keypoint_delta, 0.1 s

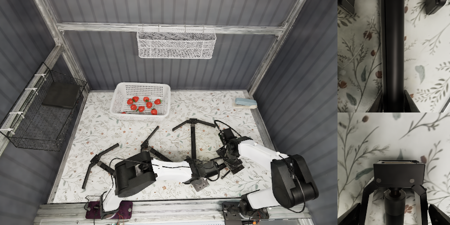R 331 886 342, 16 99 7, 47 -1 -88, 91. L 170 894 254, 28 95 16, 47 1 -88, 26. Camera 912, 2 80 60, 100 -2 0

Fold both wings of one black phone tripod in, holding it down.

R500500500512500475487501525 L500500500496500508505500492
